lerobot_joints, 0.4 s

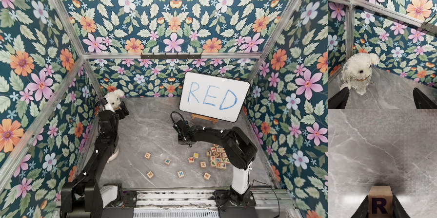R joints 41 111 69 -32 15 39, 332 -77 31, 36 -2 -93, 0 -100 2, 29. L joints 1 67 43 17 -7 -18, 406 330 301, 98 14 -13, 17 -94 28, 93. Camera -122 63 907, 64 0 -77, -1 -100 0
{"right_j1.pos": 41.0, "right_j2.pos": 111.3, "right_j3.pos": 68.8, "right_j4.pos": -31.5, "right_j5.pos": 15.2, "right_j6.pos": 38.9, "right_grip.pos": 31, "left_j1.pos": 1.2, "left_j2.pos": 66.8, "left_j3.pos": 43.1, "left_j4.pos": 17.1, "left_j5.pos": -7.3, "left_j6.pos": -18.4, "left_grip.pos": 100}

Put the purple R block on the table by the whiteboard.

{"right_j1.pos": 40.5, "right_j2.pos": 111.8, "right_j3.pos": 69.0, "right_j4.pos": -29.4, "right_j5.pos": 13.6, "right_j6.pos": 38.3, "right_grip.pos": 17, "left_j1.pos": 1.2, "left_j2.pos": 66.8, "left_j3.pos": 43.1, "left_j4.pos": 17.1, "left_j5.pos": -7.3, "left_j6.pos": -18.4, "left_grip.pos": 100}
